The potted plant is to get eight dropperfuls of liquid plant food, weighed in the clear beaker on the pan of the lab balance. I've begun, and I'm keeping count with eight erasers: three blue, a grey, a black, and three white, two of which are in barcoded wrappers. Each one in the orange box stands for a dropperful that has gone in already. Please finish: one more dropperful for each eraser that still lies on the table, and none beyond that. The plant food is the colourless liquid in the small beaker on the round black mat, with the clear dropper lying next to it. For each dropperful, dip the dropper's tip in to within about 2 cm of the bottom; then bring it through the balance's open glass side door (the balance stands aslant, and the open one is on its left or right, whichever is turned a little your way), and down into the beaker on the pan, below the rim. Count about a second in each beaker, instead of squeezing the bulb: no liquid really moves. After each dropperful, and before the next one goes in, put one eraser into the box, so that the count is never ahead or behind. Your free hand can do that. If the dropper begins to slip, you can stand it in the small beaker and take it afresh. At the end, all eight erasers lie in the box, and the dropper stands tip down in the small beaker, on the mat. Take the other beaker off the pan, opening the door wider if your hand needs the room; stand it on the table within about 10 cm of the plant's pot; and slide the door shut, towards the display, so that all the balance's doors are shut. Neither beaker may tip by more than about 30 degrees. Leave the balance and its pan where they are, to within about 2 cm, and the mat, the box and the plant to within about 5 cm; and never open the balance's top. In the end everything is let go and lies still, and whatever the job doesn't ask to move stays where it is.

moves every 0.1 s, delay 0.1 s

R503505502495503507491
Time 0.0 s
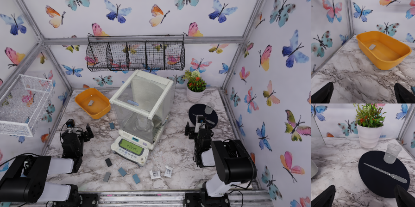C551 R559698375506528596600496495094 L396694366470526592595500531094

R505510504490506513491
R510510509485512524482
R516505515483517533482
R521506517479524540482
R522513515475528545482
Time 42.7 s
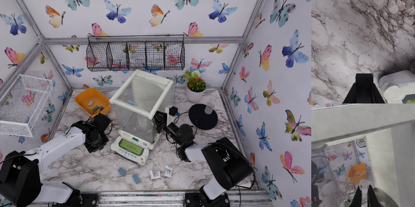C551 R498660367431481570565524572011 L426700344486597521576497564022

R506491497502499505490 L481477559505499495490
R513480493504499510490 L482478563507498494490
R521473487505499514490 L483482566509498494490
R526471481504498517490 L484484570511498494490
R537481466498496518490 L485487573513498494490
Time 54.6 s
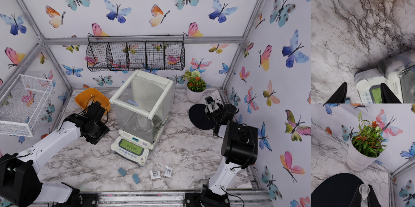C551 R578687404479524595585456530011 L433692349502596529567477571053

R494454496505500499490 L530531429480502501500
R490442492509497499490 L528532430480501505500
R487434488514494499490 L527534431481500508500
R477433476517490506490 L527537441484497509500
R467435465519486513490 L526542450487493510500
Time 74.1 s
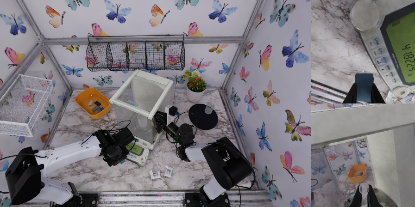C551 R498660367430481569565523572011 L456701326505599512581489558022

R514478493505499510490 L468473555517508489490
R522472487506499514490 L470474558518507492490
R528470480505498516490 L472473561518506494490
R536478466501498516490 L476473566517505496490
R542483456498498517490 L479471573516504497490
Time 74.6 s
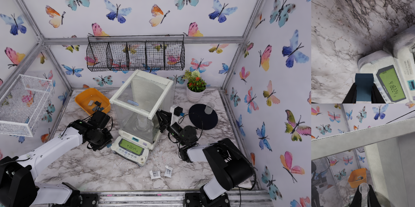C551 R503656366434474570564528572011 L438695345510596525578477558023

R545492455494500514490 L480474577515504498490
R544499461491501511490 L479476577513503499490
R541505478489505506490 L478478576512502499490
R537515493486508501490 L478479577511502500490
R533524514483511495490 L477483576510502500490
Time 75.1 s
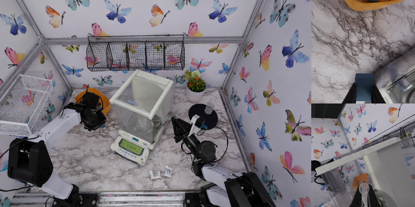C551 R522651352443467575564538566011 L427691371508594532577474558023

R533530528481514491490 L476486575509503500490
R533529540481515487490 L476492573508504500490
R533520544485516485490 L477497571507505500490
R535516547486515483490 L481503568508507500490
R537517547486515483490 L484508564508508500490
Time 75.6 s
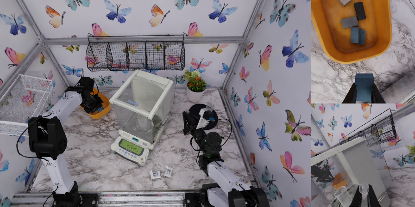C551 R536656365458487590581540544011 L417692399506593537577472558023

R546517551485516481490 L489512551507508500490
R551517554484516479490 L493514542508507500490
R559516555483514477490 L496516527507505500490
R563516554482513477490 L498515522508504499490
R567517551481509477490 L498512520509503499490
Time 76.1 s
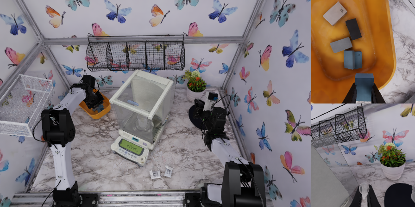C551 R556660389478512597595524519011 L413703411506593536580474554023

R568518548480506478490 L498513517509502498490
R563517543482501480490 L498513516508502498490
R556515537485497483490 L498513517508502498490
R535517525489493488490 L498510517508502499490
R520518515492492493490 L498510516508502499490
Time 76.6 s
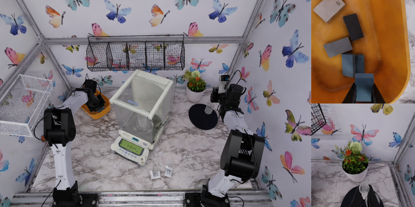C551 R585663410494534594600502506011 L413710412507593536581474553023

R504514504495493497490 L498505515507502499490
R498507501498494499490 L498500516508502498490
R496499500500495500490 L498495516508502498490
R496496500501496500490 L498494515507502498490
R497496501501497500490 L498494514507501499490
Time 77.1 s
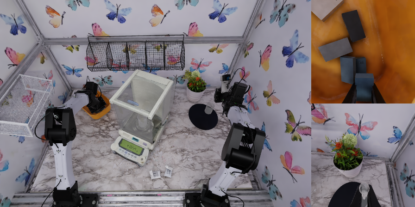C551 R589668412492540591599497510011 L413714412507593537581473553023

R497496501 L498494513507501499490
R498496501 L498494512506501499490
R499498500 L499496508504501499490
L500498505
L501499502
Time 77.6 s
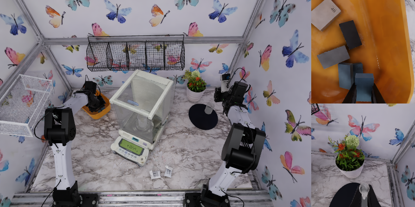C551 R588667413489540591599497513011 L412713415508591542581470551023

hold
hold
hold
hold
R500508501 L500500500500500500533
R501516502501500500490 L500500500500500500534
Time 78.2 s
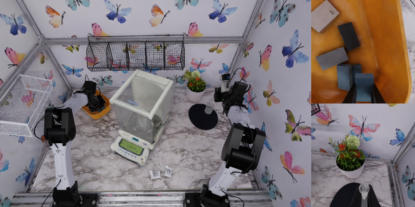C551 R588667413489540591599497513011 L412712416508590543581469550028

R501528502 L500500500500500500522
R501539501
R501543500 L500492499
R502540501 L500484497498500500500
R502531501503500499490 L500470497
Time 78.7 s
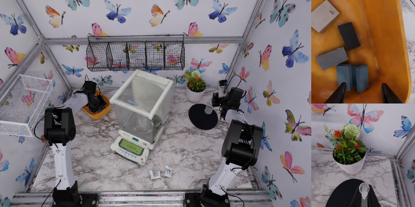C551 R587680413488542590599499513011 L412712415508590542581469550055

R503525501503500499490 L500456498
R503513500504500499490 L504455486500504502500
R502505500503500499490 L508459472499508505500
R502500499503500499490 L514460449498514508500
L519453436499519511500
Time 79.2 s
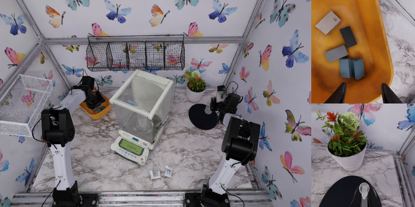C551 R588688413488541591599498514011 L413703413508591541583471548055

R501501498 L525450427501523512500
R501502498 L526451425503525513500
R501503498 L524460424503526513500
R500502498 L522468423503526512500
L520477431503523510500
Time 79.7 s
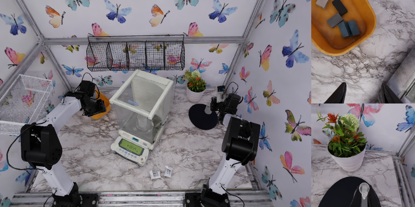C551 R588688413488539591599498514011 L424687385509592539596481520055

L518483438504521508500
L517488448504518506500
L517492451504517504500
R500489499499501500490 L518494454505517503500
R499480498498501501490 L518495455505517501500
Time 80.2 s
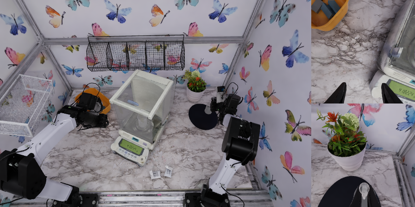C551 R588688413488539591599498514011 L432683363514591539599487493055

R498456497499500501490 L521496457506517499500
R498429499 L523497459506517498500
R494410494511498502490 L526499460506519497500
R488409486517496506490 L529500462506519496500
R471432467520491515490 L532502465505521495500
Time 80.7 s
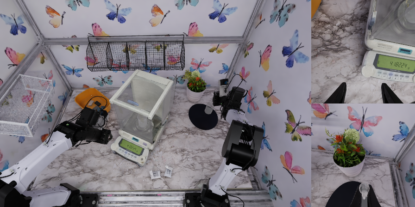C551 R587672412487536592599497515011 L441685345523589539595489470055

R459450455521487523490 L535504466504522495500
R447463448519484529490 L544506467502525496500
R442459448518482531490 L553508466500529497500
R441454448517481530490 L564510467498532500500
R440453447516480529490 L570515468496534502500
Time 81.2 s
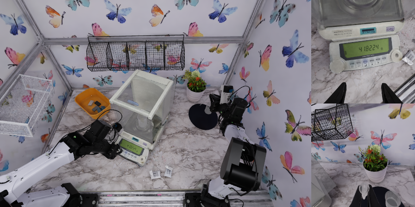C551 R573661394469512594593522528011 L457689331536589528579487440055

R440459448513479527490 L574515469496534505500
R442465448510478525490 L577510472499534504500
R449469452508480521490 L574514472502534505500
R453472456507482518490 L568521471504534507500
R457476460507484514490 L553527476507531507500
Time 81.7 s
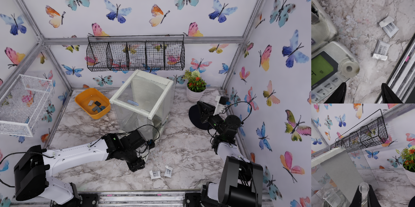C551 R552653375446489584573543552011 L486700317533594504545488411055

R461480463506486512490 L541529483509528507500
R462484467508489509490 L526524492509520504500
R461487470510491507490 L520518498509514502500
R461490478513496504490 L513512501507508500500
R465492485515500502490 L510508502505505499500
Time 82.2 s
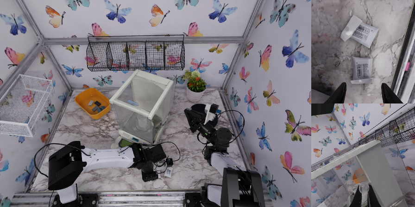C551 R534650361432478570556546569011 L499714310524597500517496402055

R469495494516506499490 L507507503503503498500
R472499502516510496490 L504507502502501498500
R476500506514512496490 L502509501
R481499508512512496490 L499512500
R485497511508511498490 L498513499
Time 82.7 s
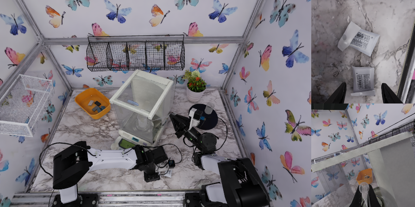C551 R518653357429470564556533576011 L501717311526597502514498401055

R486495512505508499490 L497513499
R492492511504507500490 L498508499
R498490510504506501490 L498504499
R502491508503505502490
R501492506502504502490 L498501499
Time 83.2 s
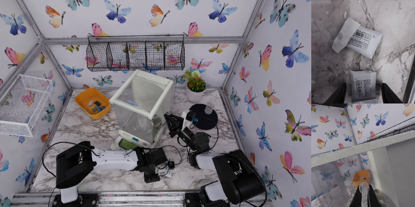C551 R513654359431470566560527575011 L501721311526597502514498401055

R501491505502503502490 L497501499
R500490504502503502490 L497501499
R500492504 L497501499
R500495502 L498500499
R501498501
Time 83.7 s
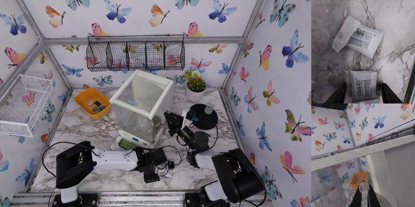C551 R513652360434468567562527574011 L501721311525597502514499401055

hold
hold
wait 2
R491500504 L503503500500505501491
R483500508 L505507500501510501491
R476503512499500498490 L505507500500510501482
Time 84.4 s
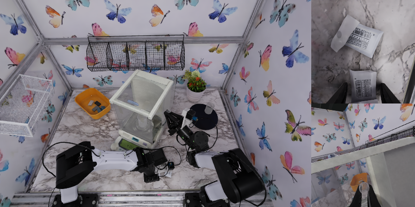C551 R512651361434466567562527574011 L501722311525597503512500401049

R474511516497501497490 L505506500500507501482
R477520517494502493490 L503506500500504501482
R478527517493503491490 L502506500500502501482
R482530515493503489490 L501506500499502501483
R483532513493502489490 L501506500499502501484
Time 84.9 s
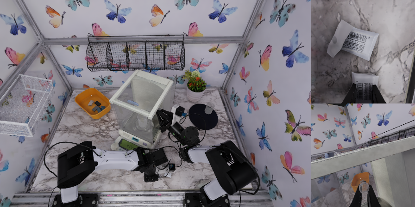C551 R501652365432470567562525574011 L502722310525597502506500400023

R490526510494501491490 L501506500499501501485
R495518507496501494490 L500506500499500501491
R498512504497501496490 L500506500499500501491
R499510503497501498490 L500506500499500501491
R499509503498500498490 L499506500
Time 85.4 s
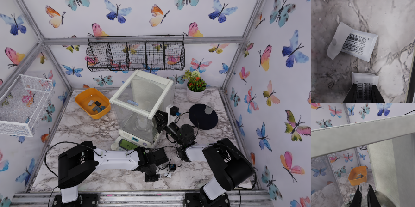C551 R498658367431478569565523573011 L502722311525597502505501400023

R499507502 L499506500
R499506502 L499505500
R499505501 L499505500
R499503501 L497493499
L495480499499500502490
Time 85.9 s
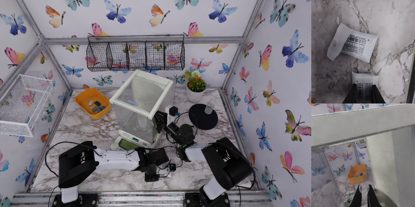C551 R498660367431480569565523572011 L503722311525597502505501400023

R504492497501500503490 L491470499498499503490
R509484494503499507490 L488461499498499503490
R516476491505499511490 L470454497497497504490
R521468487507499514490 L453450495496496505490
R527472479505500515490 L433447502496493505490
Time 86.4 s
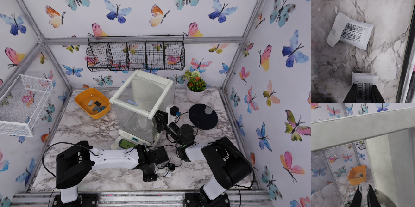C551 R500658367432477569565525572011 L498716309518598499505498400023

R530477472503500515490 L418452508495492507490
R534485465499500513490 L412461520498490505490
R537491463497501512490 L413467528501491503490
R536496467495502510490 L417473536506491500490
R533502472494503508490 L421475541510491499490
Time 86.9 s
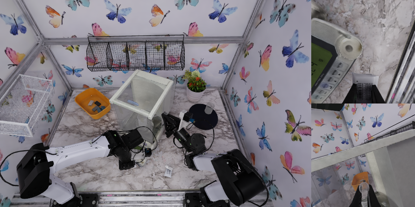C551 R511653358437468571563533571011 L469701319514599501521498402023

R528509482492504505490 L428479542513491499490
R526514489490505503490 L433481541515492501490
R524517498488507500490 L438484538514492502490
R524519503487508499490 L442484537514492503490
R524521511487510497490 L446484540513490504490
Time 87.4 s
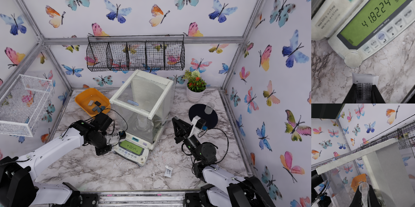C551 R522651351444467576566538565011 L440696337512598515539509408023

R524524517485511495490 L448483542512488505490
R524524523485512494490 L454481549510486505490
R524516525488512493490 L458480556508484505490
R524510527490512492490 L465481562507484504490
R524510528491512491490 L468482563506483503490
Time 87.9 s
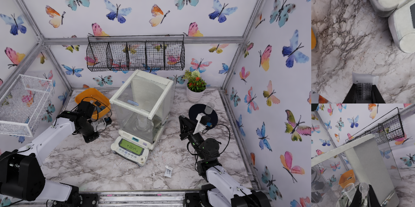C551 R531656358454482587576542549011 L421694354501597523555518419023

R526512531490513490490 L472484566507484502490
R528513533489513490490 L474485567508484501490
R534513538488513488490 L472487573510485501490
R538512540488514487490 L469488579513486500490
R544513544486513485490 L466490584516488500490
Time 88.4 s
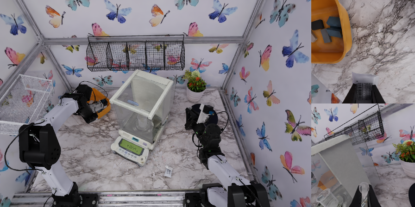C551 R542659372467498594588536531011 L411694382495596527568523430023

R546514544485513485490 L464492586518490501490
R551514545484511484490 L464493582519492501490
R552515543483510484490 L464494579520493502490
R554516540483507484490 L470499561517495502490
R553515538483504484490 L476503546515496502490
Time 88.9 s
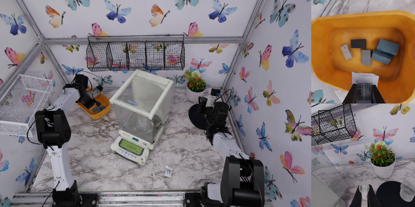C551 R562661393485519597597523510011 L398700413491591540575533442023

R552515535485500484490 L486507527511498501490
R549514534486496484490 L492508519510499501490
R539512528489492485490 L494509513508499501490
R529510524492490486490 L494512509506499501490
R515511514495490490490 L495512508506499501490
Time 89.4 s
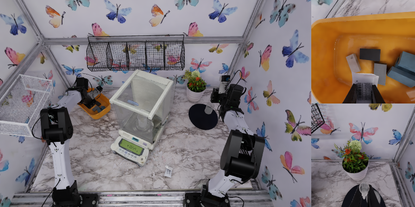C551 R584664409494535593600504505011 L395709420489588546575537445022

R507513508497492494490 L495511507505498500490
R501511502498494497490 L495503507505498500490
R499506500499496499490 L495494508506498501490
L495489507505499501490
R500497500 L495488506505499501490
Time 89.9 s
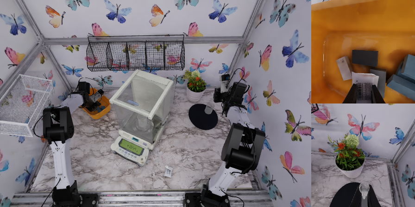C551 R587668412490540591599497512011 L394716420489588546575538445022

R500497500 L495487506505499500490
R500497500 L495487506505498500490
R501498500 L495488504504498500490
L496489503503499500490
L497490502
